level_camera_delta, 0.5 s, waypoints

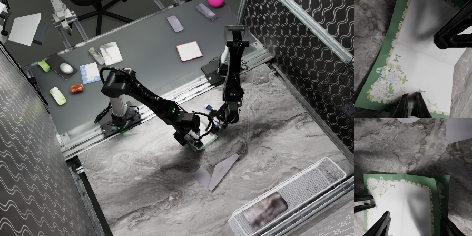R 68 1344 572, 43 89 -13, -72 25 -64, 64. L 147 1378 641, -55 76 -36, -80 -34 49, 12. Camera 1390, 0 89 46, 100 0 0

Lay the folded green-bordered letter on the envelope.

R513477517502500499487 L505512506505498496499
